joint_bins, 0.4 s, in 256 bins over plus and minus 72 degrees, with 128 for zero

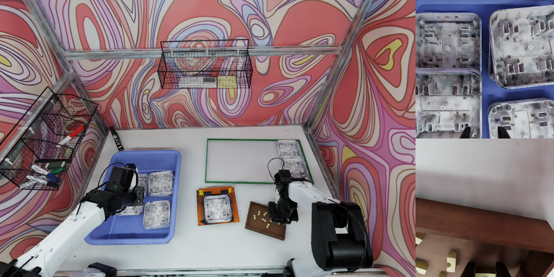R joints 0 89 45 -51 -1 8, 211 -304 18, -9 1 -100, -16 -99 0, 16. L joints -15 68 45 -36 -7 -13, 288 244 119, 52 -2 -85, 0 -100 3, 22. Camera -100 -44 873, 66 1 -75, -1 -100 -3

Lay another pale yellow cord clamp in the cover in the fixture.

141 114 134 120 127 144 30 129 128 123 129 128 128 62
